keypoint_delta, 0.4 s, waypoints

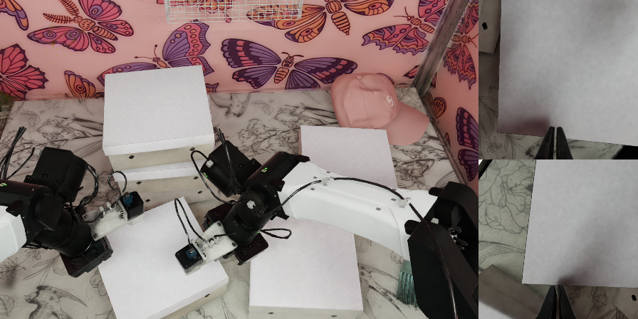R -27 695 339, -39 92 -6, -59 -20 78, 5. L -227 685 334, 23 96 18, 55 2 -83, 5. Camera 803, 1 78 62, 100 -1 0

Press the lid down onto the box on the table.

R482512448513503567517498555 L529520527463505519464501507
